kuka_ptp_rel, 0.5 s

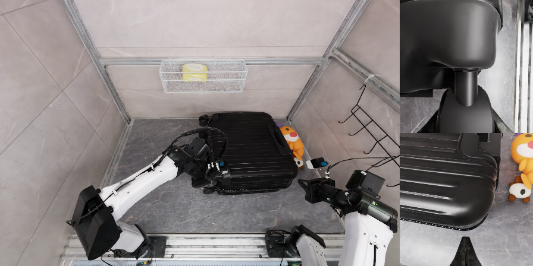R joints -39 43 47 -65 -37 -41, 194 -335 206, 67 22 -71, 23 -97 -8, 0. L joints -42 88 71 -52 20 40, 221 28 172, 3 -49 -87, -100 -8 1, 46. Camera -48 63 802, 64 0 -77, 0 -100 0

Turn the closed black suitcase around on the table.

R: PTP_REL {A1 25.57, A2 -8.28, A3 -8.06, A4 10.11, A5 13.74, A6 13.91}
L: GRIP(0.0)
